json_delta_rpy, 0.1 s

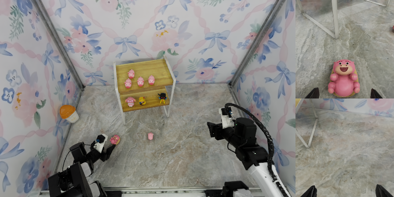R 297 -267 214, 83 17 -53, 20 -98 0, 71. L 266 291 52, 75 -53 -40, -59 -81 -2, 64. Camera -79 63 907, 61 1 -79, -1 -100 -2

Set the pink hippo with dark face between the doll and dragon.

{"right": {"grip": 0.76}, "left": {"position": {"x": 2.0, "y": -5.3, "z": -8.2}, "rotation": {"roll": -0.6, "pitch": 1.0, "yaw": -0.4}, "grip": 0.70}}
